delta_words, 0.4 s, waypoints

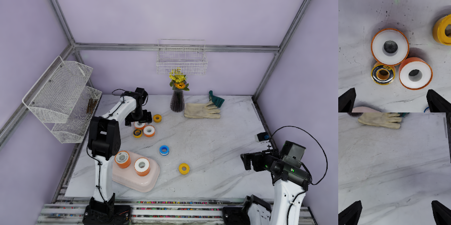R 373 690 342, -11 71 69, 99 0 16, 95. L -167 788 586, -3 99 14, 99 1 16, 95. Camera 880, 0 76 65, 100 0 0

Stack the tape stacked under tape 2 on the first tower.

R tipaway 0 open 1 L left 7 down 19 away 46 tipaway 3 ccw 11 open 1
